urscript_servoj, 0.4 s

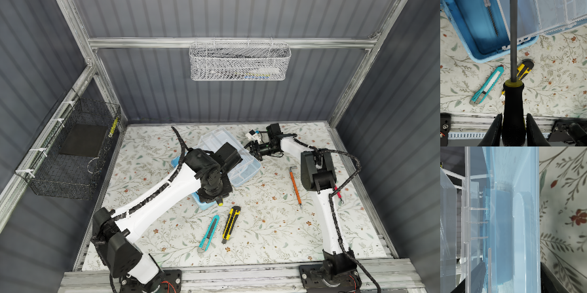R joints 10 150 118 -35 -71 15, 499 -47 51, -6 95 -30, 17 -29 -94, 53. L joints -48 89 90 -77 -1 -63, 217 75 206, 17 -15 -97, 24 -95 18, 24. Camera -120 84 879, 63 -3 -77, -4 -100 1
servoj([0.1826, 2.6108, 2.0519, -0.6113, -1.2366, 0.2585]) # right
rq_move(106) # right
servoj([-0.8329, 1.5581, 1.5650, -1.3465, -0.0255, -1.0951]) # left
rq_move(187) # left

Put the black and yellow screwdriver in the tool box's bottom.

rq_move(117) # right
servoj([-0.4412, 1.6631, 1.6585, -1.3412, 0.0453, -0.9578]) # left
rq_move(255) # left
